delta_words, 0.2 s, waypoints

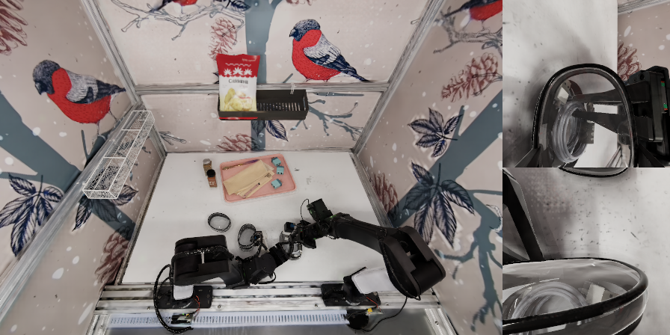R 171 853 321, -61 79 1, 4 2 100, 9. L 131 829 280, 71 34 62, 39 -92 5, 71. Camera 887, 0 76 65, 100 1 0

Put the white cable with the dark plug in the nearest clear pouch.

R right 3 down 7 away 4 cw 1 tipright 2 open 7 L right 0 cw 1 tipleft 1 close 5
